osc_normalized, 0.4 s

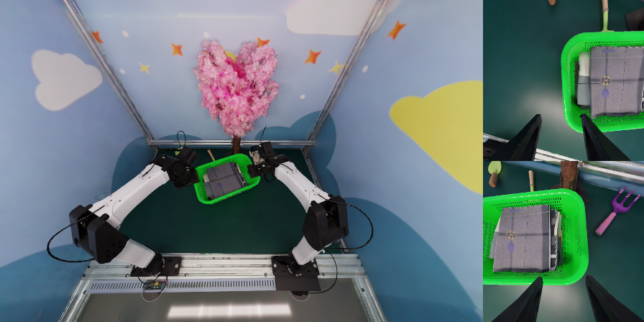R 402 -137 185, 47 28 -84, 39 -92 -9, 59. L 329 191 188, 33 8 -94, 38 -92 5, 59. Camera -56 -57 805, 65 -1 -76, -1 -100 1

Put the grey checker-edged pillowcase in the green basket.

done
